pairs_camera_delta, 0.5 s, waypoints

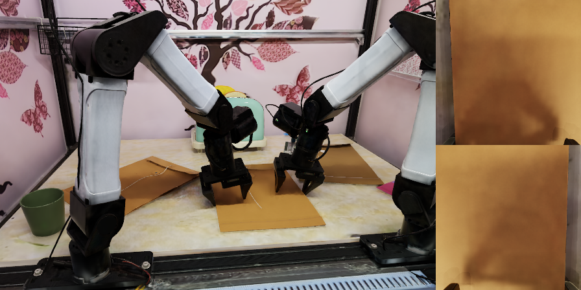R 194 117 793, -18 85 50, 98 15 10, 72. L 27 131 749, 15 83 54, 97 -22 6, 72. Camera 399, 0 -94 -34

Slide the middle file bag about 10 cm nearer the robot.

R: position x=+3 y=-3 z=-2 rotation rx=-1.4 ry=-2.4 rz=+1.4 grip=-1 | L: position x=-10 y=-2 z=-5 rotation rx=-1.9 ry=-0.8 rz=-1.3 grip=+1
